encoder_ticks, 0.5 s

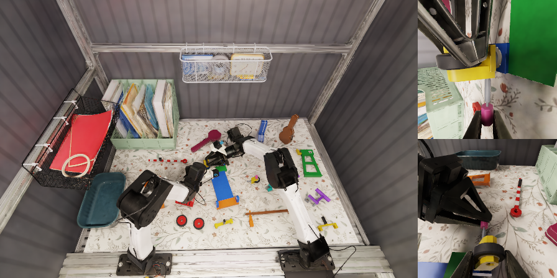R joints 23 152 118 -33 -73 -63, 432 54 44, -27 92 -28, 96 28 -4, 33. L joints -34 108 42 28 -27 65, 398 125 30, 83 -1 -56, -56 -10 -82, 11. Camera -107 67 894, 63 -1 -78, -2 -100 0
2307,3776,3395,1674,1223,1334,33,1667,3275,2527,2362,1739,2791,11

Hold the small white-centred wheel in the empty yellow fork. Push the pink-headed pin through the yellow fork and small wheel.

2307,3774,3398,1678,1220,1333,0,1661,3275,2549,2384,1728,2783,0
